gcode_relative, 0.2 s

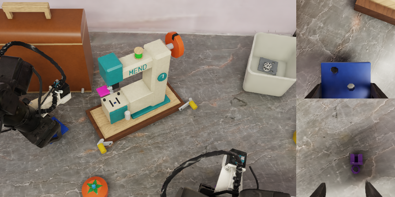R 156 -169 72, 56 -11 -82, -28 -96 -7, 49. L 337 218 44, 27 -23 -94, -65 -76 0, 57. Camera -29 0 681, 59 -4 -81, -2 -100 4

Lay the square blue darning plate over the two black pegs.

T1 G91 G1 X0.3 Y-0.4 Z-0.5 A0.1 B0.1 C0.1 S49.8
T2 G91 G1 X0.7 Y-0.3 Z-10.5 A-0.1 B-0.4 C-0.1 S47.1
